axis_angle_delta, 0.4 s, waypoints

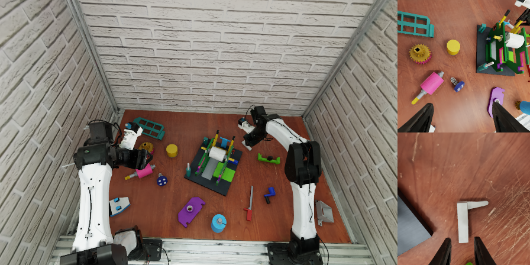R 499 -192 50, 22 9 -97, 59 -80 6, 29. L 269 287 264, 52 -39 -76, -34 -91 24, 71. Camera -111 93 905, 61 -2 -79, 2 -100 4

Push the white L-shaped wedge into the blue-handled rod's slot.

right gripper: 2.9
left position: 1.1 -0.5 -0.6; rotation: 0.57 -0.56 -0.59 15.9; gripper: 7.2
